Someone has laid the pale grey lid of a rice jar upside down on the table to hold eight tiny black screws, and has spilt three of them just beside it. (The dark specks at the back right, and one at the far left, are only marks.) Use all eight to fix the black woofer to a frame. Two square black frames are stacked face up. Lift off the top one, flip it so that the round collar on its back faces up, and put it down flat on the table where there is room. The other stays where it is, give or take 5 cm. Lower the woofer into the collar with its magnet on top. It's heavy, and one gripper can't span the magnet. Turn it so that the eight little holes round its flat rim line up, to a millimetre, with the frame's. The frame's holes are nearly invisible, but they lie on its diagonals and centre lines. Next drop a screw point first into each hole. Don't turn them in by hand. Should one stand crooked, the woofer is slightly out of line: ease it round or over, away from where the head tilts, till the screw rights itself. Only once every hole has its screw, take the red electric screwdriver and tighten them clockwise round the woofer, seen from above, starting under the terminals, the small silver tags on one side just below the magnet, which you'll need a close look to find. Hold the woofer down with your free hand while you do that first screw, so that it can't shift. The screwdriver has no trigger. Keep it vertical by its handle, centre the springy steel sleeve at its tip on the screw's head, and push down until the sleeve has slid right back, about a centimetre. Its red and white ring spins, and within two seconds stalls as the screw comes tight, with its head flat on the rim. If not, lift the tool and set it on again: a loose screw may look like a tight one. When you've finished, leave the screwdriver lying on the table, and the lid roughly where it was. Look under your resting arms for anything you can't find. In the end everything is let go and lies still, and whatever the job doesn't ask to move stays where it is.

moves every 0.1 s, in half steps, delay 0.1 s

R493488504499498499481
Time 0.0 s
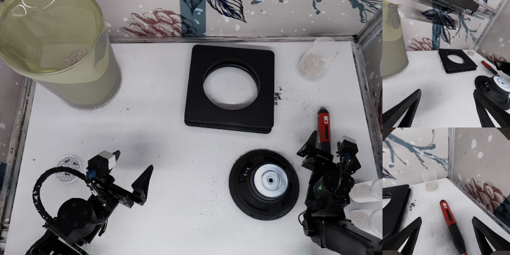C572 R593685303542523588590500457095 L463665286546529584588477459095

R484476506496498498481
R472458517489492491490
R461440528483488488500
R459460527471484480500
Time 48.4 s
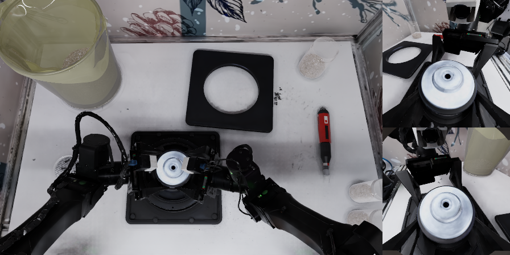C572 R489686281411540522525501597093 L480686282592537513515498401093

R467434503527490521490 L515460486516514479490
R466440501526490519490 L513466485515516478490
R465446500525492518490 L513472485514516479490
R465446500525492518490 L513472485514516479490
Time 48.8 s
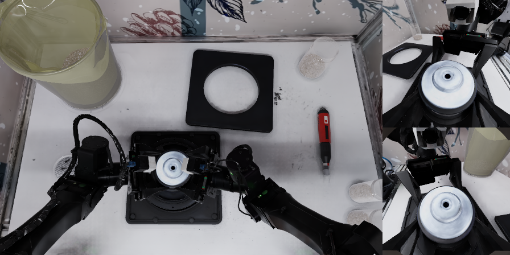C572 R488686281411540522524500597093 L480686282593535514515499401093

R466446501525492518490 L515472486513516482490
R467442503523492519490 L516468488513516482490
R469442504523492519490 L517466489512516483490
R467442503523492519490 L518466487512516483490
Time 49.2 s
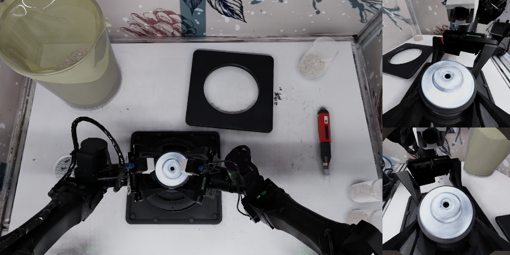C572 R488687281411540522524499597093 L479687282593534514515499401093

R467442503523492519490 L518466487512516483490
R467442503523492519490 L518466487512516483490
R467442503523492519490 L519466488512516483490
R469442504523492519490 L519466488512516483490
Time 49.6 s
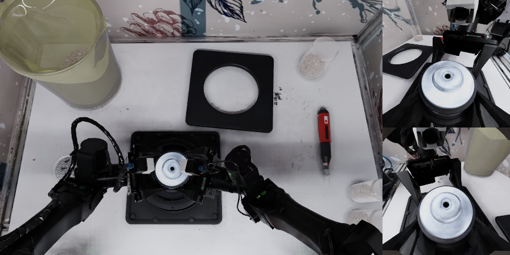C572 R488687281411540522524499597093 L479687282593534514516499401093

R469446502522492518490 L518470487511516482490
R467450500521492516490 L516476485509518481490
R467454500519494515490 L516480485509518481490
R466458499519494512490 L516482482508518479490
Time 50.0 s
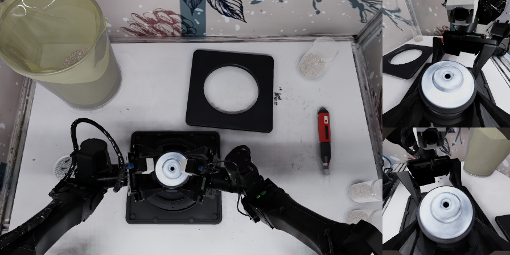C572 R488688281411540523524498597093 L479688282594532514515499401093

R466454499519492515490 L516478482508516482490
R466450499521492516490 L515474484509516483490
R466446501522492518490 L516470485511516485490
R466446501522492518490 L516470485511516485490
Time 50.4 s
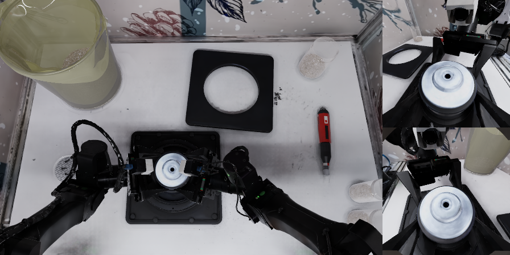C572 R488689281412542523524499597093 L479689281594530514515499401093

R466446501522492518490 L516470485511516485490
R466446501522492518490 L516470485511516485490
R466446501519492518490 L516470485511516485490
R467446500519492518490 L516470485511516485490
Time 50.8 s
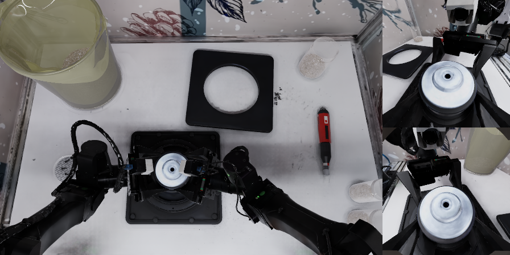C572 R488689281412542523524498597093 L479689281594530514515499401093

R467450500518492516490 L516472485508516485490
R465454500518492516490 L515476484506516483490
R466452499518492516490 L515476484506516483490
R465452500518492516490 L515474484506516483490
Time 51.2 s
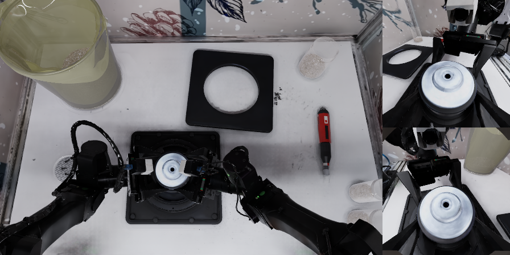C572 R488689280412543523524499597093 L479690281595529514515498401093

R465448500518492516490 L515470484508516485490
R465448500518492516490 L515470484508516485490
R465448500518492516490 L515470484508516485490
R465448500518492516490 L515470484508516485490
R466448501518492516490 L515470484508516485490
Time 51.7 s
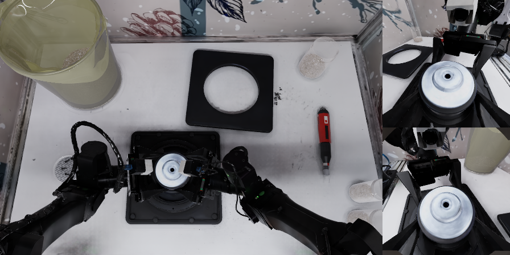C572 R488689280413543523524499597093 L479690281595529514515498401093

R466448501518492516490 L515470484508516485490
R465452500518492516490 L515474484508516485490
R465456500518492516490 L515478484508516485490
R465460500518492516490 L515484484508516485490
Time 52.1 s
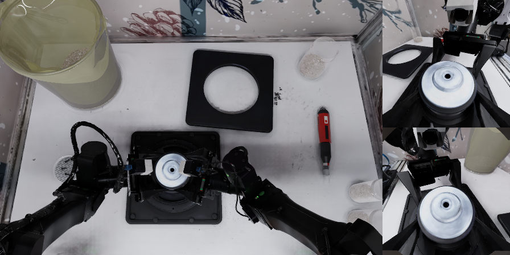C572 R488690280413543523525499597093 L479690281595528514515498401093

R465462500518492516490 L515486484508516485490
R465460500518492516490 L515480484508516485490
R465454500519492518490 L513476485509516486490
R465450500521492516490 L515472484509516486490
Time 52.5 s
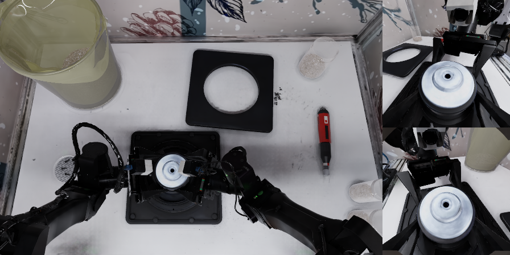C572 R488692280413544522525500597093 L479692281595528513515497401093

R465450500521492516490 L515472484509516486490
R465450500521492516490 L515470484509516486490
R465450500521492516490 L515472484509516486490
R465450500521492516490 L515472484509516486490
R465450500521492516490 L515472484509516486490
R465456500521492516490 L513476485509516486490
R465462500521492516490 L513482485512516486490
R465460500522492518490 L513482485510516488490
R465458500522492518490 L515480484510516488490
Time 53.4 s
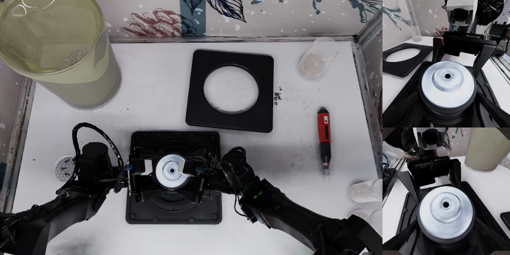C572 R488692280413544522525500597093 L479693281595527513515497401093

R466456499521492516490 L515478484510514488490
R466456499521492516490 L515478484510514488490
R466456499521492516490 L515476484510516488490
R466456499519492518490 L515478484510516488490
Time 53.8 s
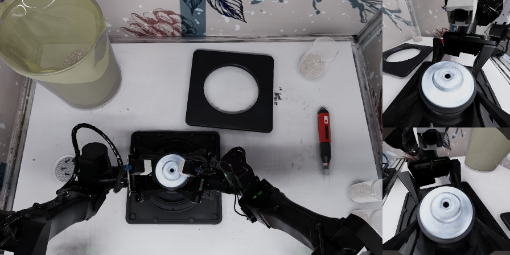C572 R487692280413544522525499597093 L479693281595527513515497401093

R466456499519492518490 L515478484509516489490
R466456499521492516490 L515478484509516489490
R466456499521492516490 L516478482509514489490
R465446500522490521490 L516482479506514489490
R463438501525490524490 L515486478503514492490
R460432501526490525490 L515490475500514492490
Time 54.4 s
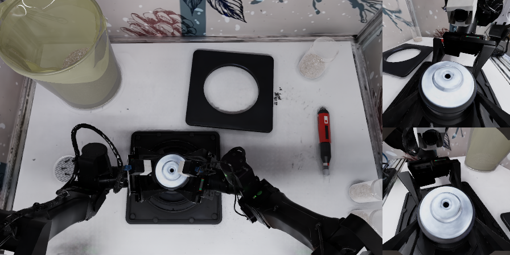C572 R487692280413544522525499597093 L479693281595526513515497401093

R460432501526490525490 L515490475500514492490
R460426501527488527490 L515494475499514493490
R459420503527488529490 L515496472496514493490
R457414504528488531490 L515500469495512494490
R456408502530488532490 L514504468493512493490
R456408502530486532490 L514504468492512494490
R457408504530488532490 L515502469493512495490
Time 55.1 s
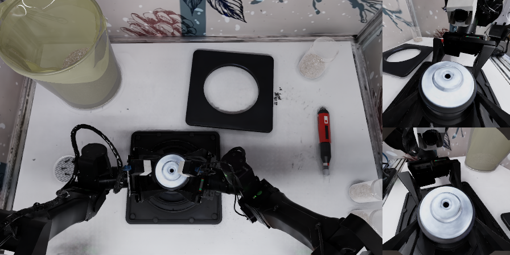C572 R487692280413544522524499597093 L479693281596526514515497401093

R457408504530488532490 L515504469493512495490
R457408504530488532490 L515504469493512495490
R457408504530488532490 L515504469493512495490
R457408504530488532490 L515504469493512495490
R457408504530488532490 L515504469493512495490
R457408504530488532490 L515504469493512495490
R457408504530488532490 L515504469493512495490
R457408504530488532490 L515504469493512495490
R459410503530486532490 L515504469493512495490
R460410504530488532490 L515504469493512495490
R460410504530488532490 L515504469493512495490
R459410503530488532490 L515504469493512495490
R460410504530488532490 L515504469493512495490
R460410504530488532490 L515504469493512495490
R459410503530488532490 L515504469493512495490
R459410503530486532490 L515504469493512495490
R460410504530488532490 L515504469493512495490
R460410504530486532490 L515506469493512495490
R462412503530486532490 L517506468493512495490
R462412503530486532490 L517506468493512495490
R462412503530486532490 L517506468493512495490
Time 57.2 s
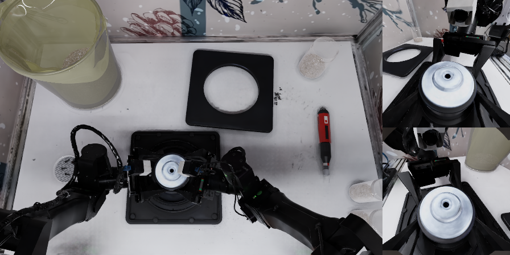C572 R487692280413544522524500597093 L479693281596526514515497401093

R462412503530488532490 L515506469493512495490
R462412503530488532490 L515506469493512495490
R462412503530488532490 L517506471493512495490
R462412503530488532490 L517506471493512495490
R462412503530488532490 L515506469493512495490
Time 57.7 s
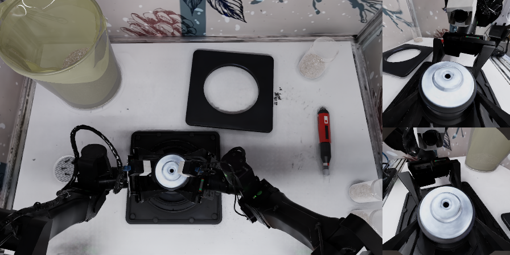C572 R487692280413544522524500597093 L479693281596526514515497401093

R462412503530488532490 L515506469493512495490
R464410508530488532490 L515508469492512497490
R467408511530490532490 L515508469490512495490
R467408511530490532490 L515508469490512495490
R466408510530490532490 L515508469490512495490
R466408510530490532490 L515508469492512497490
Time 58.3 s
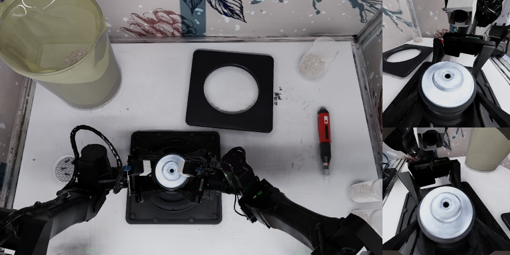C572 R487692280413544522524500597093 L479693281596525514515497401093

R466408510530488532490 L515508469492512497490
R466408510530490532490 L515508469492512497490
R466408510533490532490 L515508469492512497490
R466408510531490531490 L515508469492512497490
R466408510530488532490 L515508469492512497490
R467408511530490532490 L517510474493510498490
R470406514530492532490 L516510477496510498490
R470406514531490534490 L516510477496510498490
R468406513531490534490 L516510477496510498490
R468406513531490534490 L516510477496510498490
R468406513531490534490 L515510478494510500490
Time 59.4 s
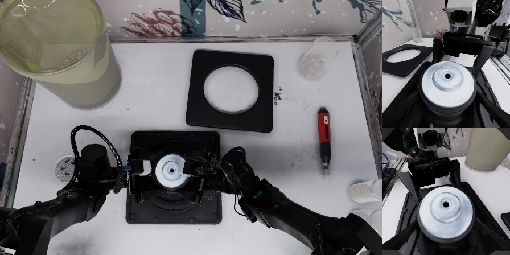C572 R487692280413544522524500597093 L479693281596525514515497401093

R468406513531490534490 L516510477494510500490
R468406513531490534490 L516510477494510500490
R468406513531490534490 L516510477494510500490
R468406513531490534490 L515510478494510500490
R473420509527492529490 L514516476492508500490
R476434506522492524490 L512524478489506502490
R479446503518492522490 L511530476486504505490
R480454502515492519490 L511534476484502506490
R482462501513494518490 L508536476483502508490
R482462501513494518490 L508536476483502508490
R482468498512494516490 L508540476483500508490
R485474498509494513490 L508542476481500509490
R486478497508494512490 L507544478480500511490
R487484495507494510490 L505548476478498512490
R488490492505494509490 L505550476478498512490
R488490492505494509490 L505550476477498510490
R489490494505494509490 L505550476477498510490
R488490492505494509490 L505550476478498512490
R489488494505494509490 L505550476478498512490
R489490494505494509490 L505550476478498512490
R488488492505494509490 L505550476478498512490
R488488492505494509490 L505550476478498512490
R489488494505494509490 L505550476478498512490
R504502502501502504514 L492556483475492515514
R519516509499508499500 L479564489472484517500
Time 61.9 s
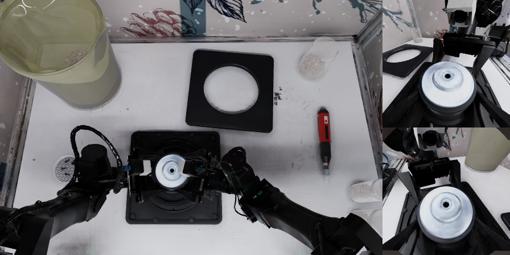C572 R488692280413544522524500597093 L479693281596525514515497401093

R531516504499508499500 L468564486472484517500
R542518502499508499500 L458564484472486517500
R546498488497502497500 L457542483478490512500
R545472483500498497500 L464516482487496507500
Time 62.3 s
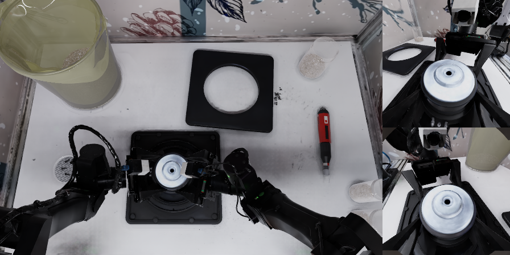C572 R489693279412543521523501597095 L477693282595526515516496401094

R533466491 L475504482491500505500
R527490497 L482506484491500505500
R524524500495506491500 L485520487486498508500
R525534504492508488500 L485528484481496509500
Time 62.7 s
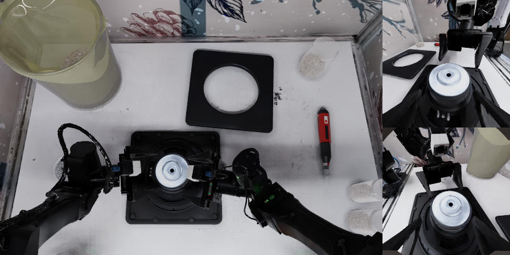C572 R491685277410539518519498598095 L474688281597522513513502401094

R524532508493510490500 L485528487481494509500
R524532508495510488500 L485526489483494508500
R520526506498510491500 L486528491483494508500
R514520506499508493500 L488534492481492509500
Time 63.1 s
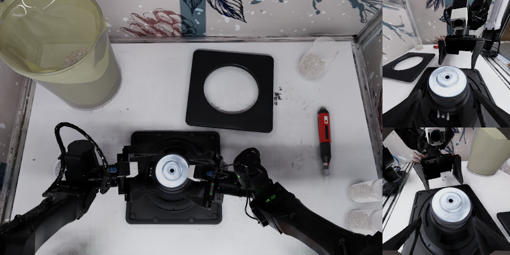C572 R493687277411541518520500598095 L474685281597519511511504401094

R508512506499506496500 L489538491480490511500
R504502507 L489540491478490512500
R500500506 L489540491478490512500
L488542492477490513500
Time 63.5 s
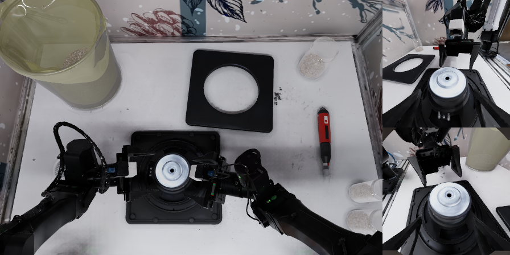C572 R494689277412544520523500597095 L474685281598519511510505401094

L489540494478490512500
L492536494483490511500
L496528496487492509500
L496520496490496507500
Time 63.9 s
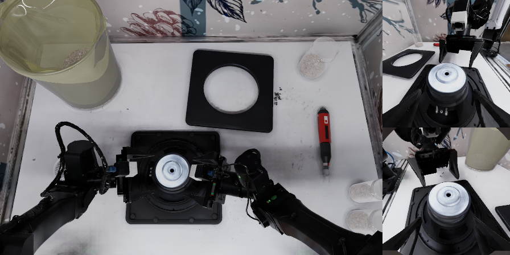C572 R494689277413544521523500597095 L473688280597523512513500401094

L497512497493498504500
L500504497
hold
hold
